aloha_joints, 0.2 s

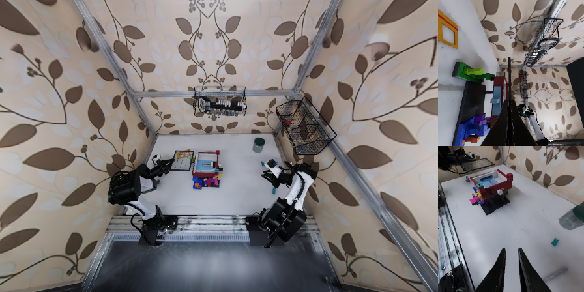R joints -41 69 59 -85 -56 -96, 212 -306 215, 51 66 -56, 79 -61 -1, 20. L joints 19 97 22 73 67 -88, 343 265 165, 68 -73 0, 0 0 100, 4. Camera -140 -64 896, 64 2 -77, 1 -100 -2
[0.336, 1.686, 0.376, 1.274, 1.161, -1.543, 0.04, -0.721, 1.200, 1.021, -1.482, -0.970, -1.676, 0.21]

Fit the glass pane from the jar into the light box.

[0.303, 1.709, 0.354, 1.316, 1.124, -1.541, 0.00, -0.721, 1.200, 1.021, -1.482, -0.970, -1.676, 0.21]
